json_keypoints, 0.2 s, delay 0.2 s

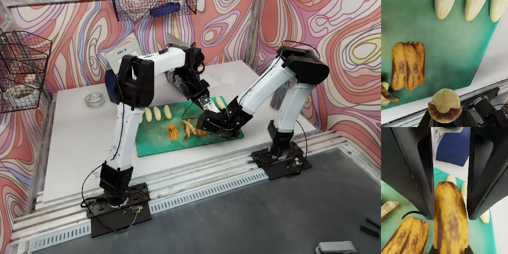R 216 -112 85, 92 -9 -37, 7 -92 40, 24. L 248 -94 120, -19 -41 -89, 7 -91 41, 30. Camera -475 210 709, 70 -23 -67, -32 -95 -1
{"right": {"points": [105.3, -101.2, 128.9, 214.8, -92.0, 75.8, 217.7, -132.6, 93.4]}, "left": {"points": [270.7, -44.8, 227.0, 250.2, -117.4, 130.3, 246.4, -71.6, 109.8]}}

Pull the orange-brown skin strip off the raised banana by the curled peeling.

{"right": {"points": [105.0, -101.7, 128.4, 214.2, -93.0, 74.9, 217.3, -132.4, 92.0]}, "left": {"points": [269.1, -45.0, 225.2, 248.0, -116.8, 128.2, 244.3, -71.1, 108.1]}}
